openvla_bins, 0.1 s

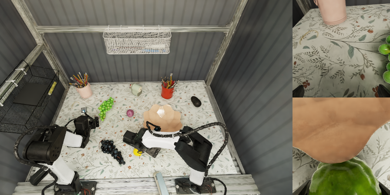R 28 282 861, 26 32 91, 81 45 -38, 81. L -386 136 974, -25 -38 89, 97 -9 24, 97. Camera 878, -1 -63 -77

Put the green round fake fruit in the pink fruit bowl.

128 129 128 127 129 127 193 128 128 128 128 128 128 255
